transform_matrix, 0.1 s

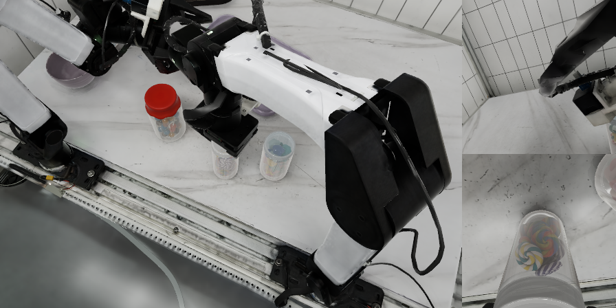R 138 -33 120, -1 0 -100, -22 -98 0, 56. L 264 77 224, 17 -98 8, -94 -19 -28, 82. Camera -134 -173 681, 41 19 -89, 42 -91 0
right matrix: 0.976 -0.218 -0.008 0.138 -0.218 -0.976 0.000 -0.033 -0.008 0.002 -1.000 0.120; gripper: 0.056
left matrix: -0.288 -0.942 0.173 0.264 0.025 -0.188 -0.982 0.077 0.957 -0.278 0.078 0.224; gripper: 0.082

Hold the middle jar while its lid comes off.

right matrix: 0.978 -0.209 0.023 0.156 -0.210 -0.966 0.153 -0.037 -0.010 -0.154 -0.988 0.169; gripper: 0.051
left matrix: -0.287 -0.942 0.175 0.265 0.025 -0.189 -0.982 0.078 0.958 -0.277 0.077 0.224; gripper: 0.081
